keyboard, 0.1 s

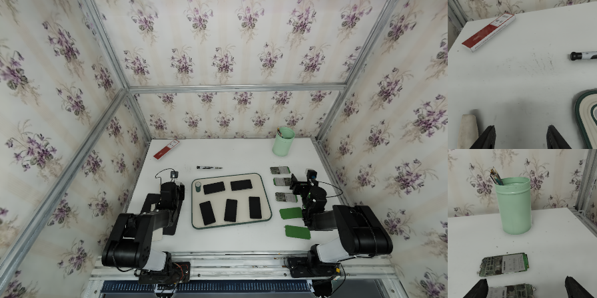R 371 771 500, 5 16 99, 100 3 -6, 68. L -256 817 486, -12 47 88, 99 16 5, 45. Camera 899, -1 75 67, 100 1 0

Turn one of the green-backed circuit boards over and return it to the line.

R> a1 f2 s5 k2 q3 l2 x1 L> d11 r2 s3 k2 e2 l3 x1
